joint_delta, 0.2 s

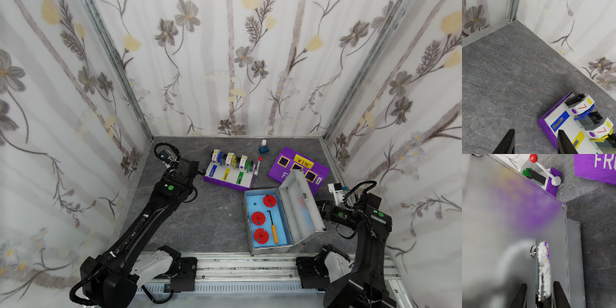R joints -35 46 40 -72 -62 -14, 183 -251 201, 57 68 -46, 6 -60 -80, 24. L joints -25 63 58 -37 -35 -54, 317 264 270, 80 27 -53, 50 -79 36, 37. Camera -127 73 901, 63 -1 -77, -1 -100 1

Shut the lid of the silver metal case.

R501502500513503513493 L500500500500500500501
